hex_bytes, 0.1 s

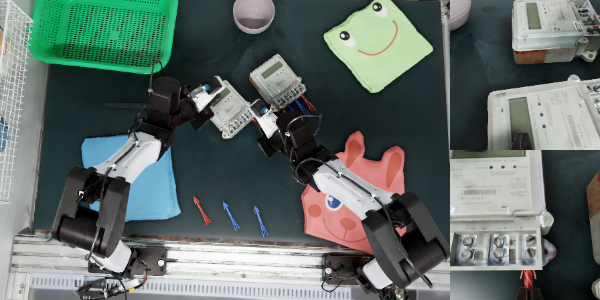R 92 909 192, -48 71 52, 75 2 66, 5. L -27 877 255, 69 57 46, 54 2 -84, 0. Camera 940, 0 99 13, 100 0 0

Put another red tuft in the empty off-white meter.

8287FD829800800800FFF7FE7F97FD8068057F8FFF
